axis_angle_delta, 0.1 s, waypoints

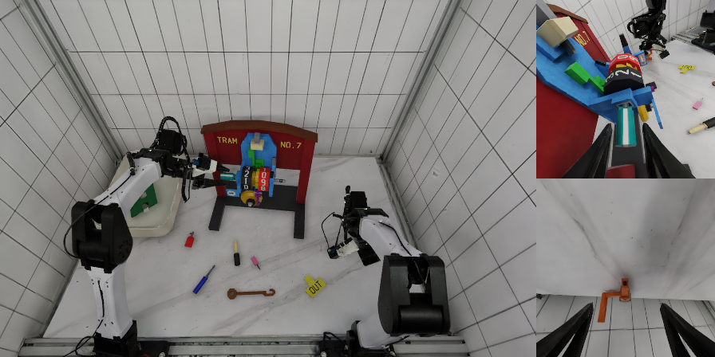R 283 -382 65, 15 -43 -89, 97 24 5, 86. L 443 70 221, 4 -94 -34, -90 12 -42, 39. Camera -120 -62 880, 64 0 -76, 0 -100 0

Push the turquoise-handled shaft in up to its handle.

right position: 0.0 0.0 0.0; rotation: -0.59 0.73 -0.34 0.5; gripper: 8.6
left position: 0.1 0.0 0.3; rotation: 0.46 -0.88 0.13 0.9; gripper: 4.0
